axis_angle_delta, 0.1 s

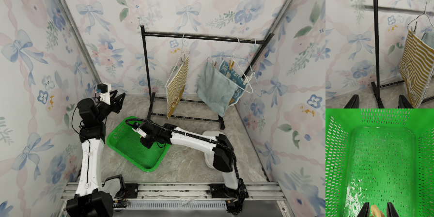R 242 181 157, 28 52 -81, 88 -47 0, 19. L 361 286 413, 90 -43 -1, -43 -90 1, 43. Camera -119 76 893, 63 -1 -78, 0 -100 1

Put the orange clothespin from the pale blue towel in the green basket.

right position: 0.2 0.6 -0.4; rotation: 0.30 -0.14 0.94 1.4; gripper: 0.0
left position: 0.0 0.0 0.0; gripper: 4.4
